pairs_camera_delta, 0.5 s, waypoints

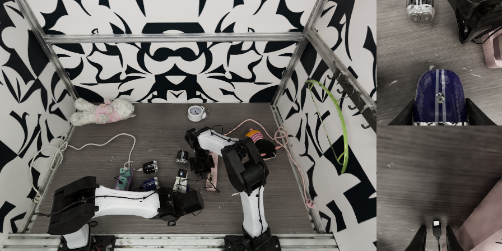R 60 221 948, 3 74 67, 99 -12 9, 26. L -26 280 846, 13 3 99, 98 14 -14, 57. Camera 891, 0 -63 -78

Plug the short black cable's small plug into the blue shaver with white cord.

R: position x=-1 y=+4 z=+3 rotation rx=+0.2 ry=-0.3 rz=-0.5 grip=-26 | L: position x=-35 y=-37 z=-29 rotation rx=-17.2 ry=+0.9 rz=-8.6 grip=-41
